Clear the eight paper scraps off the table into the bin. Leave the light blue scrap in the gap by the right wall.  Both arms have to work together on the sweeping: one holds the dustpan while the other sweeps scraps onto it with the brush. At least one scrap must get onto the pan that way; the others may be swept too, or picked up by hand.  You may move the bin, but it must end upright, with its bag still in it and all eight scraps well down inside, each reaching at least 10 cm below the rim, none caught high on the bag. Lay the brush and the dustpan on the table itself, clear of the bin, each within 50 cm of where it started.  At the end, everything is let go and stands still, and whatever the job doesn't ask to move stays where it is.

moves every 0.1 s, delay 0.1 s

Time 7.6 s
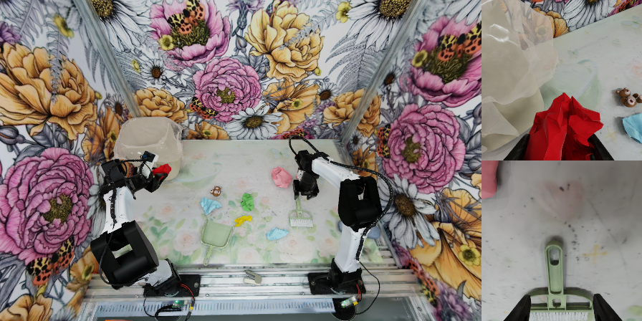C551 R573713366500600490600500495053 L420670375541550576587504451051

L498425521497482495490
L492427532499481495490
L481446552500482495490
L471468569500482494490
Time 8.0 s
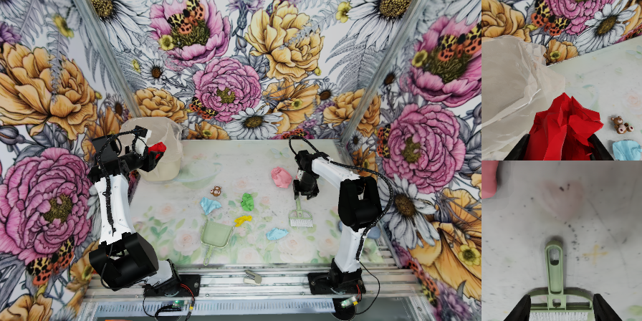C551 R573713366500600490600500495053 L421643382533546583592503462051

L462496575499484494490
L458507575500486495490
L456510563503489498490
L455509553506492501490
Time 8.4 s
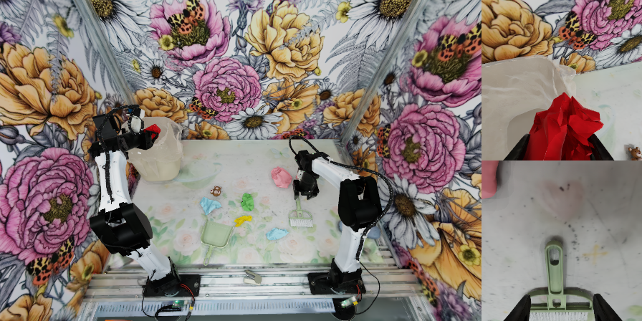C551 R573713366500600490600500495053 L411642403527547584596495472051

L457512542506494502490
L454514536506495503490
L468506527506497503490
L483497519506498503490
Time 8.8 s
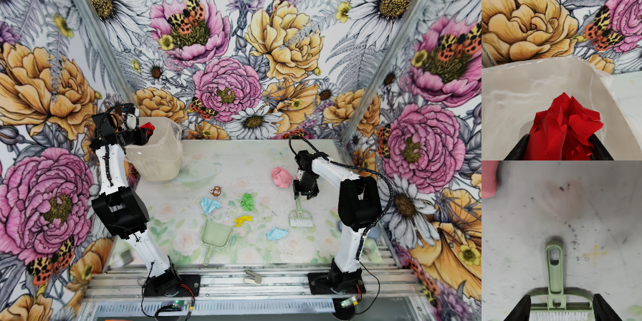C551 R573713366500600490600500495053 L399651414523548585597493477051

L494488513507499504530
L497483511508500504530
L497484511507500504526
L497485510507500504500
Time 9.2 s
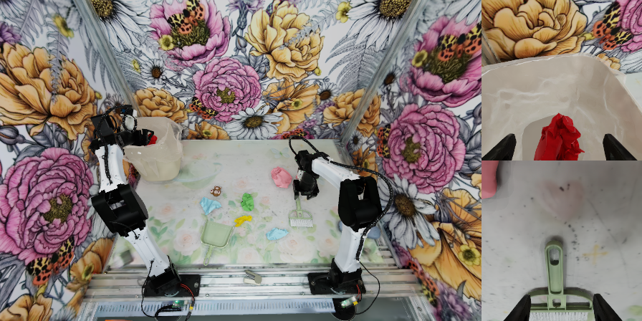C551 R573713366500600490600500495053 L397653415522547585597493478079

L497488509505499503500
L497495507503499502500
L508492491
L518486476
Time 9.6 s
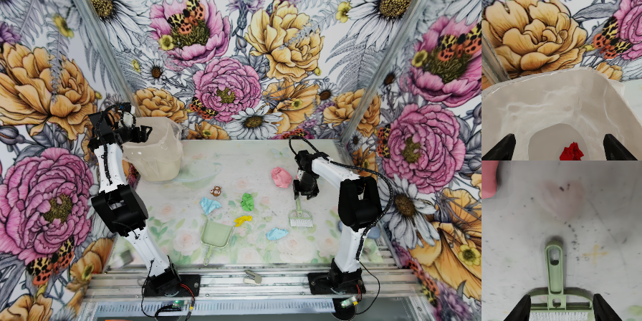C551 R573713366500600490600500495053 L396648417521543588597498478080

L534481454495499500472
L547470436493499502472
L554475424486500504484
L554492418479499505500
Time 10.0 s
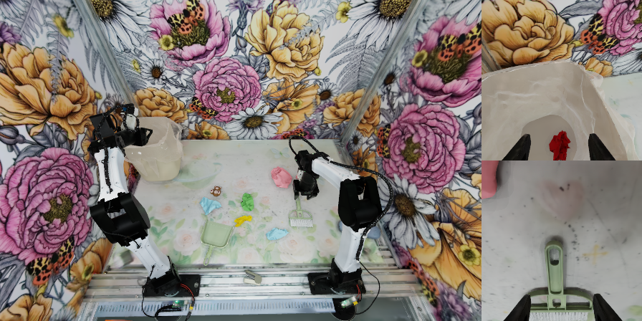C551 R573713366500600490600500495053 L405642406521545587597498477052

L551519417473499505500
L548542415468498504500
L545554415470498503500
L543554415475498503500
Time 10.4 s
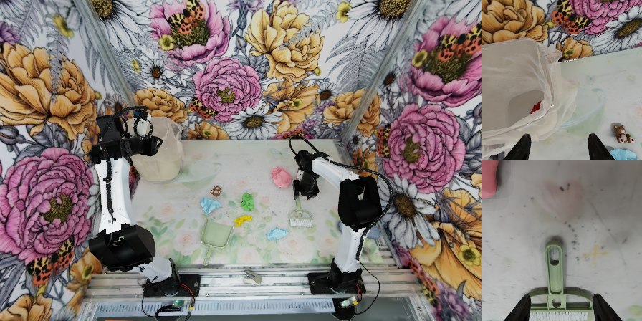C551 R573713366500600490600500495053 L423639384520559578597500476052

L540554417483498502500
L538551421489497502500
L536553427495496501500
L534552435500496500500
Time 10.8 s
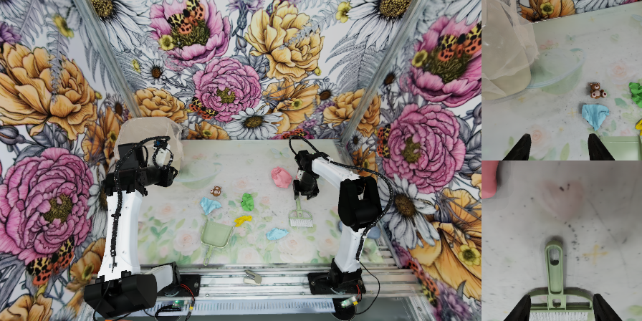C551 R573713366500600490600500495053 L438654359520571568596499473052

L531552440504495499500
L529550444506494498500
L528550447506493498500
L526550449506491498500
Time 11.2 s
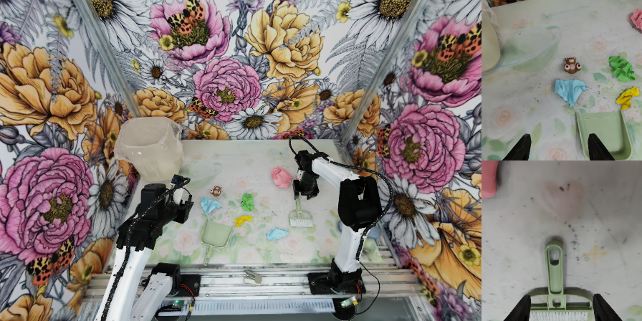C551 R573713366500600490600500495053 L454670337525567570594500467052

L521553452506487498500
L514556455506482498500
L498559466507475499500
L487559479510470499500
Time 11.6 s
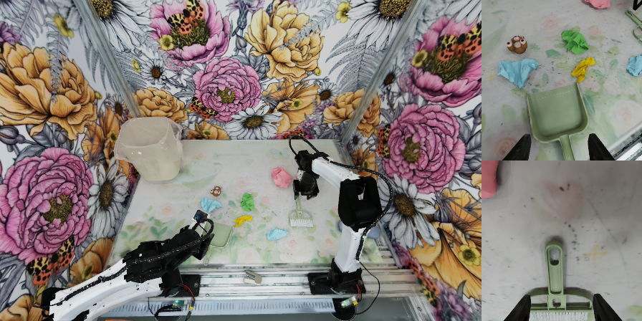C551 R573713366500600490600500495053 L472686315539565566587496452052

L486562485512473500500
L488561486514479498500
L486539497513483496500
L485514508511485492500
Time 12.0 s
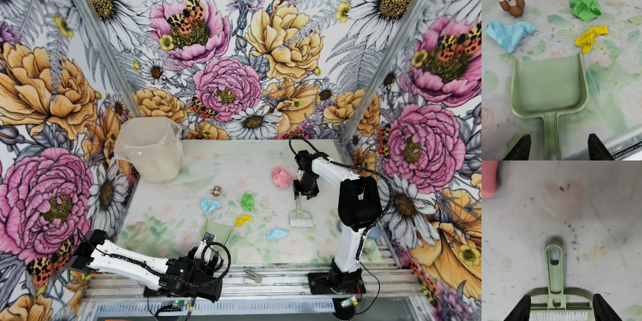C551 R573713366500600490600500495053 L474706306524565572593505463052

L488494514509488489500
L487492514509493495500
L485494513510496501500
L483496513510498505500
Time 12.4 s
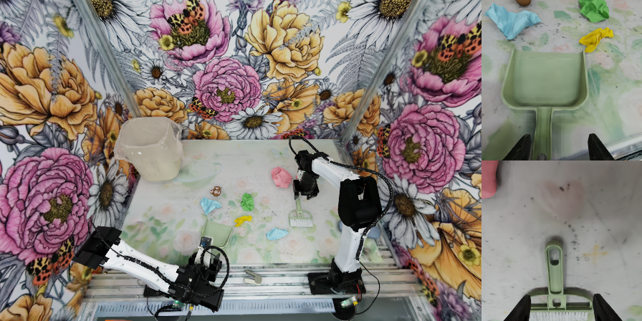C551 R573713366500600490600500495053 L475708305525562574596492474052

L483497512509499507500
L485498510507500508500
L489498506505501506500
L493499504503501505500
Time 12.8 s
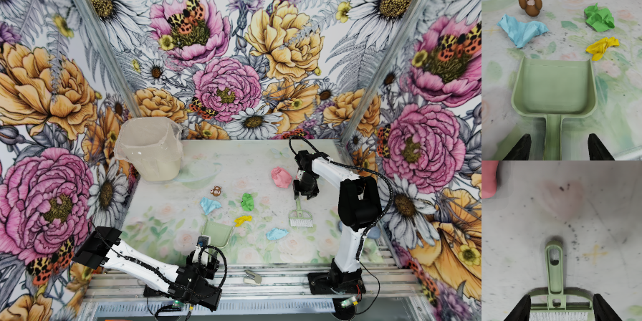C551 R573713366500600490600500495053 L472707308523558578597495475052

L495500502502501504500
L498500501
hold
hold
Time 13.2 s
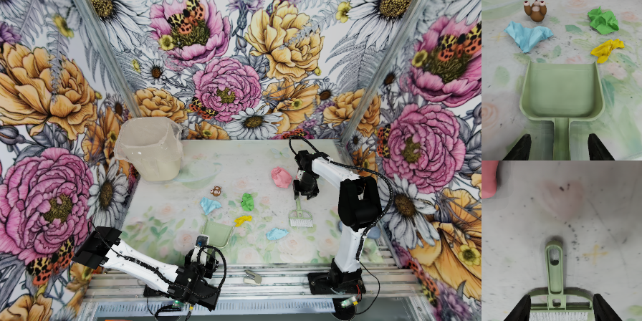C551 R573713366500600490600500495053 L471707309522556580597498475052

hold
hold
hold
hold
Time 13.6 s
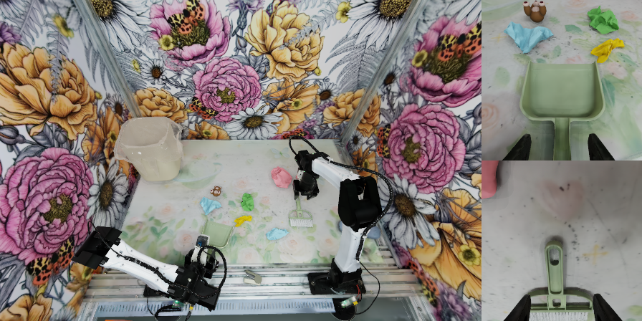C551 R573713366500600490600500495053 L471707309522556580597499475052

R496511497500499500493 L500515500499499499494
R493522493500499500493 L500530500499498499494
R493524494 L501534500
R494519500 L505529499498498497500
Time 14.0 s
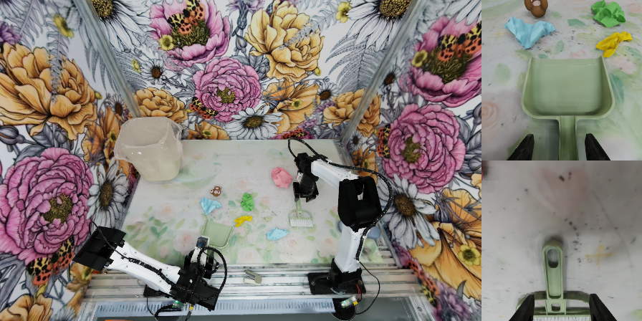C551 R572717363500599488600499496047 L469712309519556581597504474046

R495512507504500501500 L511520497497498492500
R497509508504501501500 L511516497497499492500
R497506506503501501500 L509510497497499494500
R497504504 L507505498498499495500
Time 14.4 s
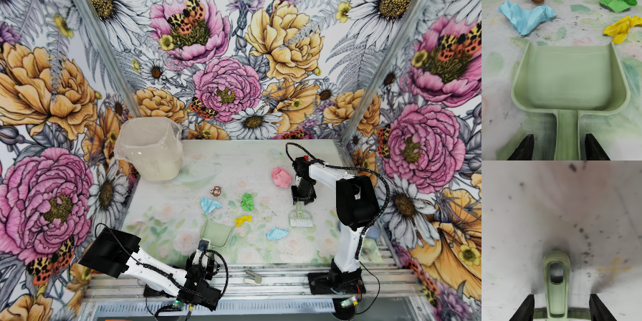C551 R572721363500599489600500496047 L469719309519556581597503475046

R497502503 L506502498498499496500
R498501502 L504502499498499497500
R498500502 L503502499
R498500502 L502502499
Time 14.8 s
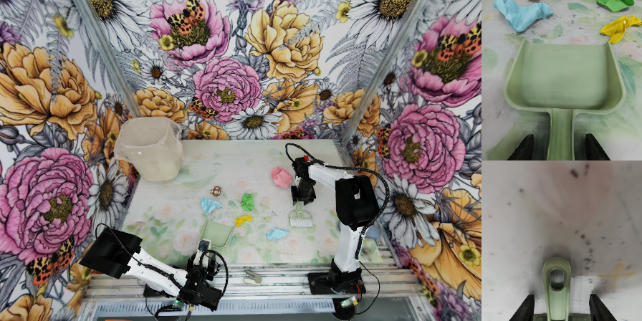C551 R571722364500599489600500496047 L470719309520556580597500475046

R498500502501500500460 L502502499499499499460
R498500501501500500460 L501501499499500499460
R498499500500500500473 L500501499499500500474
R499500500500500500483 L500501499499500500482
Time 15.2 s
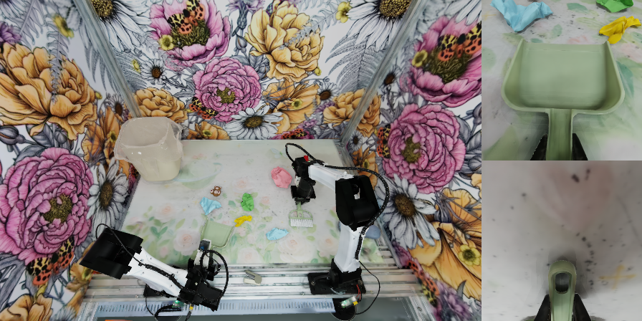C551 R571722364500600490600500496018 L471719309521556580597499476019

R500500500500500500483 L499501499499500500482
R500500500500500500483 L499501499499500500482
hold
L499502500
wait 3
L499502500
L499501500
L499501499
L499501499
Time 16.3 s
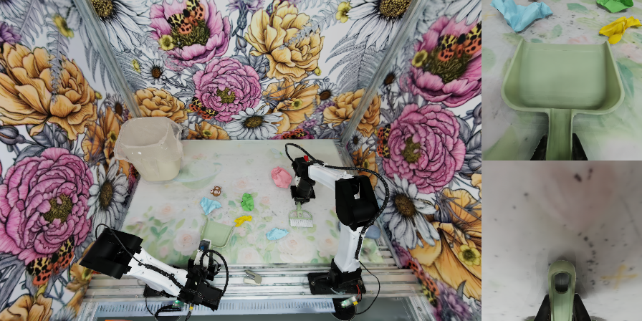C551 R571722364499600490600500495018 L471719309521556580597499476019

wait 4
R500482500 L498493497498500501490
R500464501 L498485494497500501490
R490444509508502499490 L498478490496501502490
R479429518518504498490 L502473487497502501490
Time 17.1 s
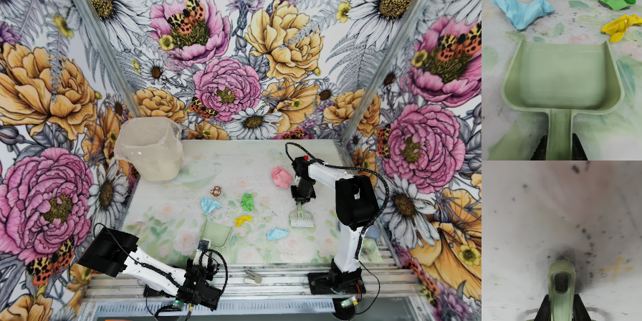C551 R571720364500599489600500495018 L470718308520559578597499476019

R466429525529507497490 L508474484500503500490
R460435530535510497490 L512477483502503500490
R458446537539514496490 L518482486503503500490
R457451545542516496490 L524485490502503498490
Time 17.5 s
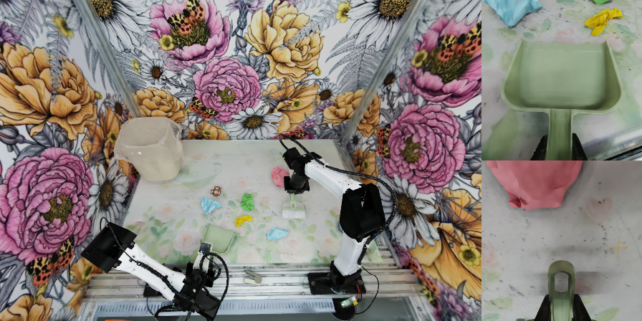C551 R559703368503599511600498494018 L473713302523563574596500471019

R453453550545518495490 L530488497501504497490
R449450554548519496490 L535490501501506497490
R444454555549520495490 L538491504501506496490
R443462554548521494490 L541492504501508496490
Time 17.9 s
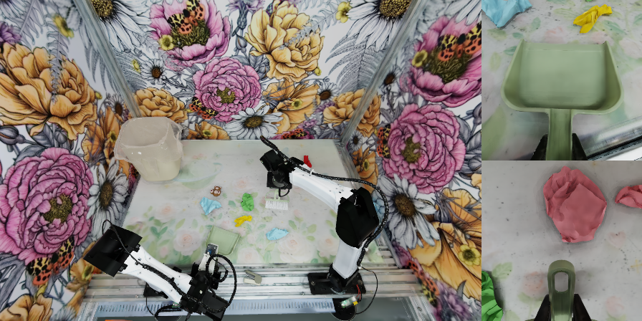C551 R541694377512589545599495485018 L477713301522565573595502469019

R451469548543520494490 L534496502501507496490
R460468542540519495490 L528499500501506496490
R481466532531516499490 L521497499502504496490
R496465524523512501490 L515495501502503496490
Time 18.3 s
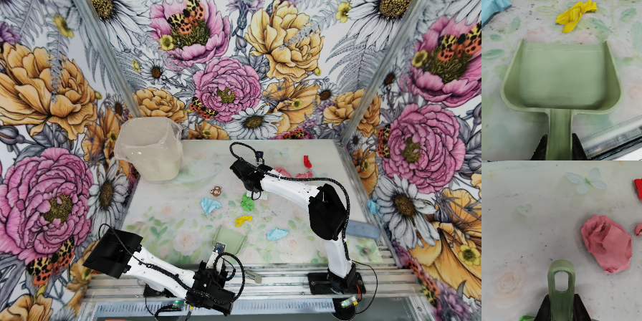C551 R522694387525568569596493473018 L483715301525567570594502465019

R505468516516509502490 L511494501502502497490
R505472513513507503490 L509494502502501497490
R503474512511505503490 L508494501502501497490
R502476512510505503490 L507494502502501497490
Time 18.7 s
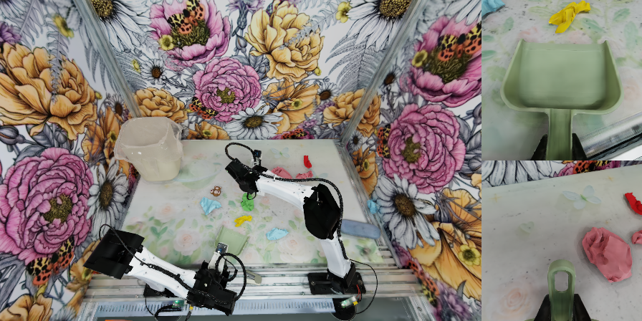C551 R522691389529561573594494467018 L485715301526567570593501464019

R502479510508504503490 L506494502502501497490
R502484507506503503490 L505494502502500497490
R503494503503502501490 L504495502502500497490
R502498501 L503495502502499498490
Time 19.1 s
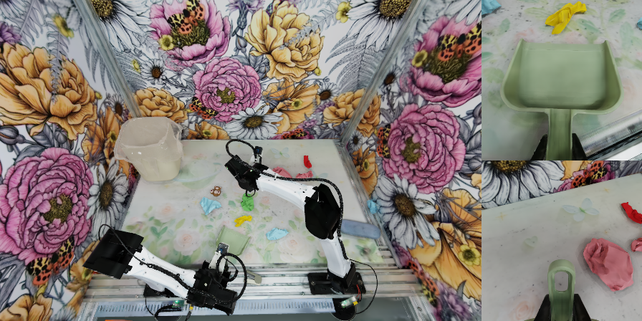C551 R522686392530556577593499464018 L486715301528567569593500463019

L503496502502499498490
L502496502
L502496502
L502497501
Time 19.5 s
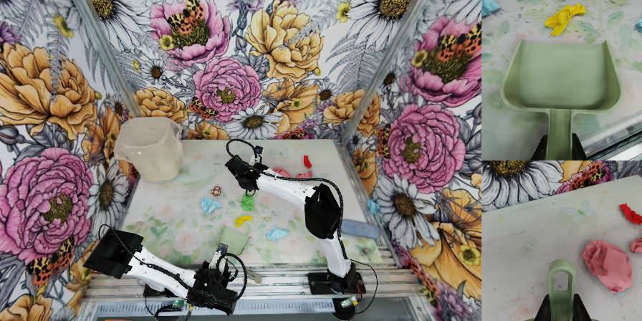C551 R522686392531555577593500463018 L486714301528566570593500463019

L502497501
L501498500
hold
hold
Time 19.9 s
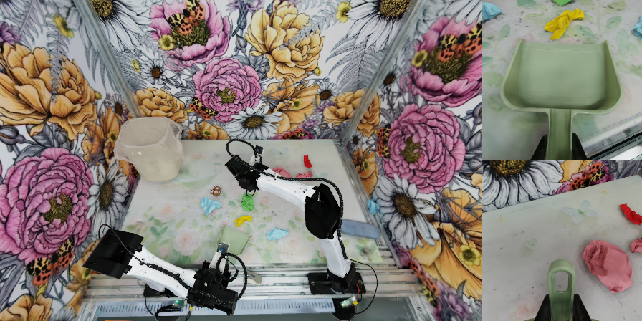C551 R522686392531555577593500463018 L487714302529565571593500463019

hold
hold
R500515499 L500505500
R500531499 L500509500
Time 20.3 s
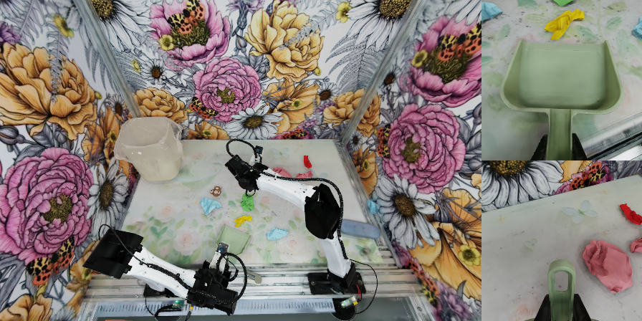C551 R522686392531555577593500463018 L487713302529565571593499463019

R500538498 L500512500
R499536498 L499515500
R494524493 L497513500
R490519486 L495510501
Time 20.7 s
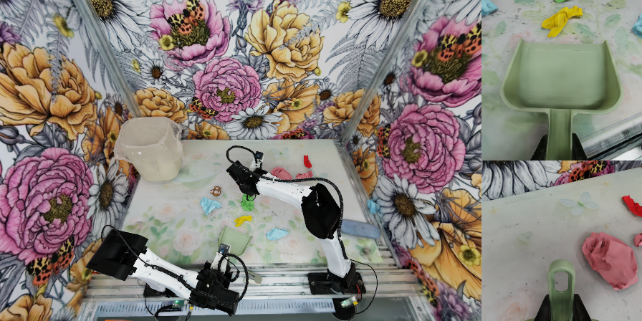C551 R523694391531556577593499463018 L488715301529565571593499463019

R486515474 L496507501
R482512463 L495506501
R482510454 L494506501
R486508451 L494506501
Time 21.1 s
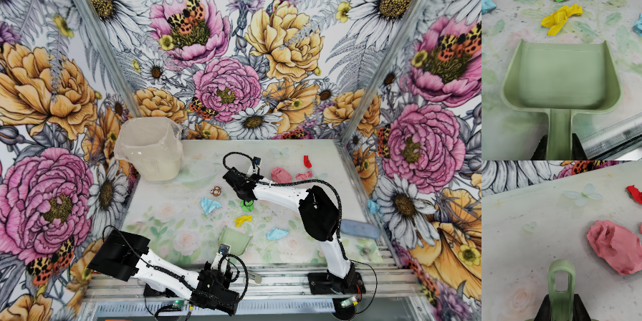C551 R518696385529556578593502464018 L488716301529564571593499463019

R490506452499501497490 L495506500
R492503452499502497490 L496505499
R493502452500502497490 L498504499
R493500452500503497490 L498504498
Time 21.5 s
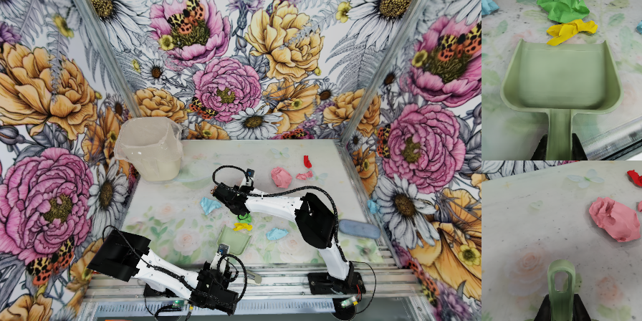C551 R512698371528557578594502465018 L487717302529563572593499463019

R492499454500502497490 L499503498
R491500457500502497490 L499503498
R493502460500502496490 L499503498
R494505462500503494490 L499503498
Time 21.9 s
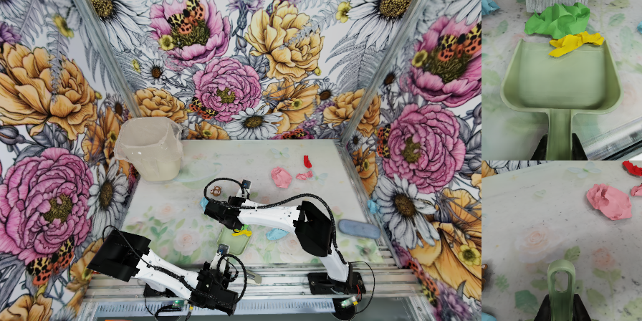C551 R506696357526557578593506465018 L487717302529563572593499463019

R495509462500503493490 L499503498
R495510462499502492490 L499503498
R501510472499502491490 L499503498
R506508484499501491490 L499503498
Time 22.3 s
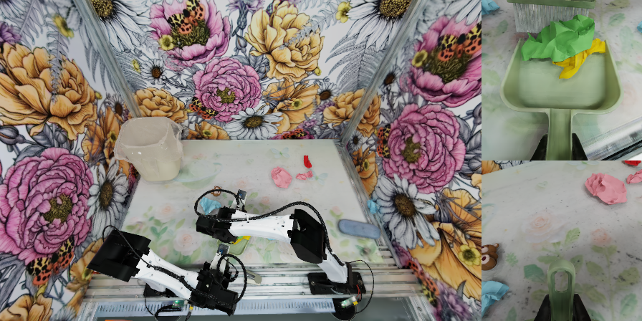C551 R501695346526557578593507464018 L487717302529563572593499463019

R515501505496501492490 L499503498
R520494520493501494490 L499503498
R536485531494500494490 L499490498500500501490
R549476534496499495490 L498477498502500500490
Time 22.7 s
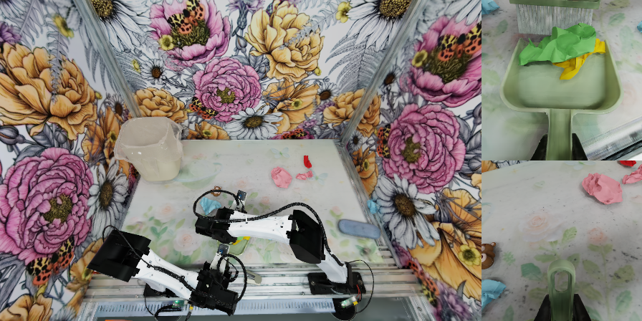C551 R504694348528558577592505462018 L487717302529563572593499463019

R557471529498497495490 L498464499510500497490
R554472528500496495490 L499455500518500493490
R544480524501495494490 L495443514525498490490
R535487521501495493490 L490432530529496488490
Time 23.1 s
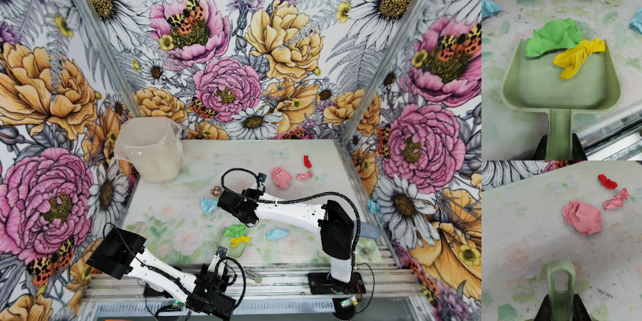C551 R523684359530558576591506459018 L486712299530563571592501461019

R518495513500495493490 L484426543525495488490
R506500506499496493490 L481425549521495490490
R500503501499496494490 L478427553518496495490
R500505499499497495490 L476432552518497502490
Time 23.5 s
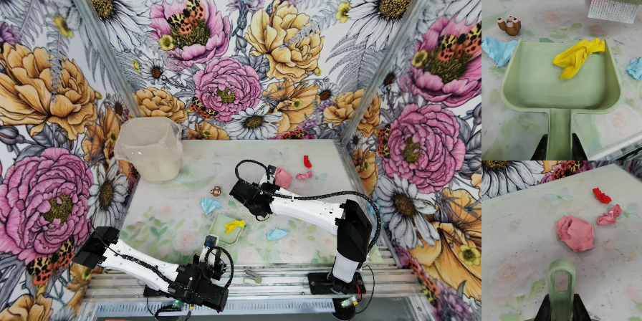C551 R530680363530556577592504461018 L480697309532552579594492468019

R500505498499498495490 L477434549517499506490
R502506497499498495490 L481436545513500506490
R502505498499499496490 L485433544511502503490
R503504498499500496490 L487431544511503501490
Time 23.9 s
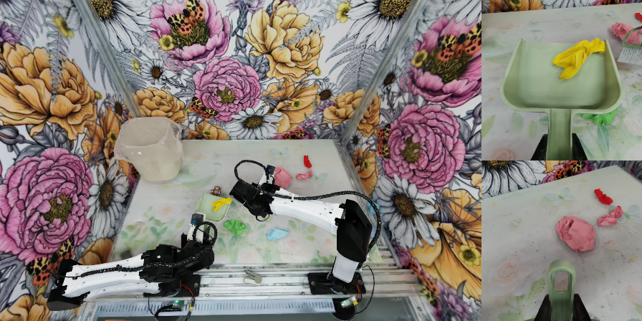C551 R530681364530556577593502463018 L469684324522548585597497477019

L489429543511505499490
L491426542512506498490
L492424544512506497490
L491424545513506497490
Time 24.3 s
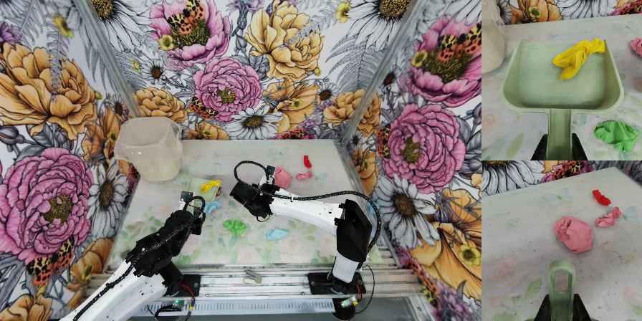C551 R530681363531556577593501463018 L460673337516551585598499482019

R498501500 L486425546514505497490
R498501501 L482424546516503498490
R497501501 L476425546516502499490
R497500501 L471426546517500500490
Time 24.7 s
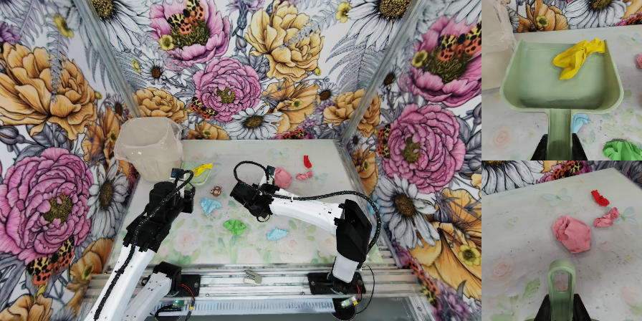C551 R531681363531556577593499463018 L453661350516553583599496484019

R497499501 L461430545516498501490
R498498501 L455435544515497502490
L448442542514496504490
L445446539513495505490
